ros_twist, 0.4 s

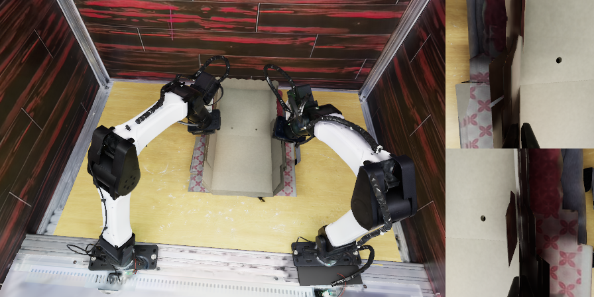R 350 -186 145, 40 26 -88, -11 -94 -32, 1. L 371 36 149, 23 -25 -94, -8 -97 24, 1. Camera -173 2 889, 54 0 -84, -2 -100 -1

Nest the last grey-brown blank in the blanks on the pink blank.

right_twist: {linear: {x: 0.001, y: -0.003, z: -0.002}, angular: {x: 0.00, y: 0.00, z: 0.00}}
right_gripper: {position: 0.000}
left_twist: {linear: {x: 0.001, y: 0.001, z: 0.000}, angular: {x: 0.01, y: 0.00, z: 0.00}}
left_gripper: {position: 0.000}
